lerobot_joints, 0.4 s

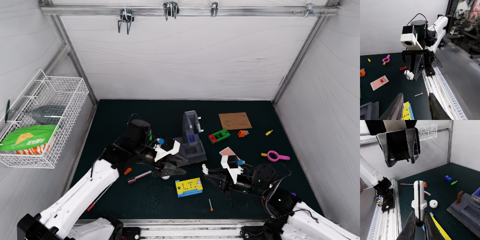R joints 42 39 21 10 -29 6, 156 -52 240, 31 94 -12, 93 -33 -17, 11. L joints -30 65 59 -32 68 36, 159 38 304, -20 -95 -24, -98 20 2, 40. Camera -121 56 877, 64 -1 -77, -1 -100 1
{"right_j1.pos": 42.3, "right_j2.pos": 38.8, "right_j3.pos": 21.0, "right_j4.pos": 10.0, "right_j5.pos": -29.0, "right_j6.pos": 5.8, "right_grip.pos": 12, "left_j1.pos": -29.8, "left_j2.pos": 65.1, "left_j3.pos": 58.6, "left_j4.pos": -31.9, "left_j5.pos": 67.7, "left_j6.pos": 36.1, "left_grip.pos": 43}

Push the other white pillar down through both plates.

{"right_j1.pos": 45.6, "right_j2.pos": 43.9, "right_j3.pos": 20.2, "right_j4.pos": 22.2, "right_j5.pos": -30.5, "right_j6.pos": 2.1, "right_grip.pos": 0, "left_j1.pos": -29.8, "left_j2.pos": 65.1, "left_j3.pos": 58.6, "left_j4.pos": -32.0, "left_j5.pos": 67.7, "left_j6.pos": 36.1, "left_grip.pos": 42}
